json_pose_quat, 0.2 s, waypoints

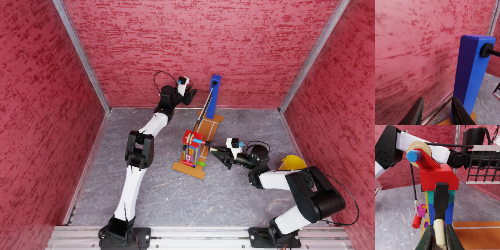R 307 -68 189, 37 93 -2, 93 -37 -1, 15. L 662 27 245, 70 -72 1, -72 -70 1, 35. Camera -127 61 893, 64 -1 -77, 0 -100 1
{"right": {"position": [0.307, -0.068, 0.189], "rotation": [0.396, -0.594, -0.396, -0.577], "gripper": 0.015}, "left": {"position": [0.662, 0.027, 0.245], "rotation": [0.277, 0.650, -0.272, 0.653], "gripper": 0.035}}

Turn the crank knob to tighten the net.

{"right": {"position": [0.337, -0.078, 0.219], "rotation": [0.399, -0.586, -0.396, -0.584], "gripper": 0.000}, "left": {"position": [0.662, 0.027, 0.246], "rotation": [0.277, 0.651, -0.271, 0.653], "gripper": 0.036}}
